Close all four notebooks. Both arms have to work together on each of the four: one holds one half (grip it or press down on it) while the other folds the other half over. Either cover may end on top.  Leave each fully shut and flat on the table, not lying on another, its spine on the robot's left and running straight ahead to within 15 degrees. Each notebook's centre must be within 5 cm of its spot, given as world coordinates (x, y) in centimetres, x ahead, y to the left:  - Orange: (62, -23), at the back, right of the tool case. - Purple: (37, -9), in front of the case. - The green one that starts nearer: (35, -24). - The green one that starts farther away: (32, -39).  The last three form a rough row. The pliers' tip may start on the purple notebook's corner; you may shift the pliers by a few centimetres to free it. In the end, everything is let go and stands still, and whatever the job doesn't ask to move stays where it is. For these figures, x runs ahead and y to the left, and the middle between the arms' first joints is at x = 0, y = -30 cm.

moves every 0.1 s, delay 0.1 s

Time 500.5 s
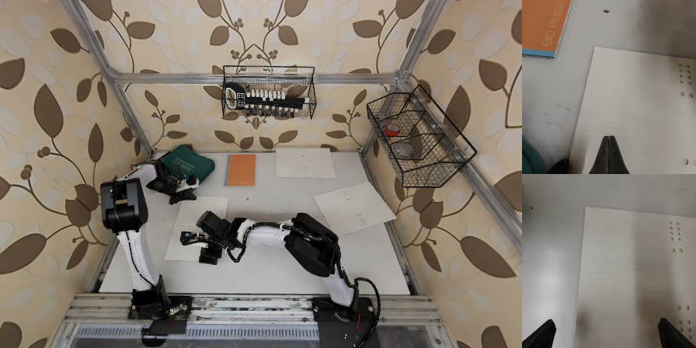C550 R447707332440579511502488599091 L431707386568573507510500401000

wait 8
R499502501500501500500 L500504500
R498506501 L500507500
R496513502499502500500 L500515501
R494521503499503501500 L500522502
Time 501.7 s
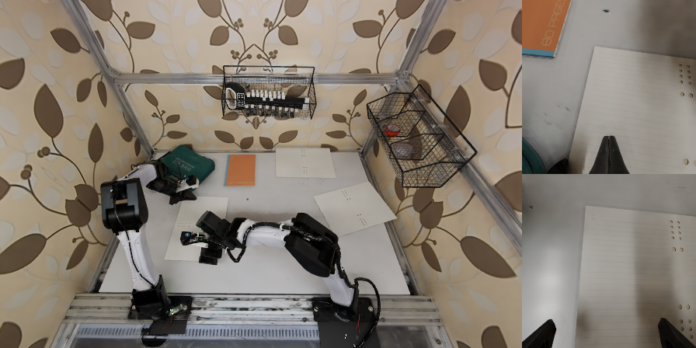C550 R448707332440580511502488599091 L431708386568573507510500401000

R494526503500504501500 L500526501
R495524502500503501500 L501526499
R497518501 L501519499
R498516499 L500516500
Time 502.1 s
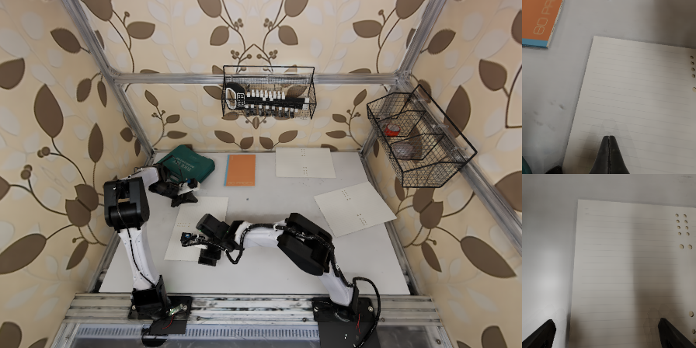C550 R446713333440579512505489599091 L431714387568573506510499401000

R500515498 L499514500
R501516498 L499514499
R502516497 L498514497
R502515497 L498514497
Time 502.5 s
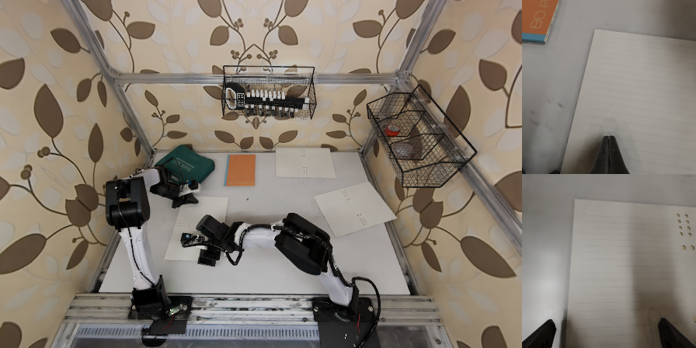C550 R445714334439578512506489599091 L430717387568573507510500401000

R502514497 L498513497
R503512497 L497512497
R503512497 L496512496
R503511497 L496512496
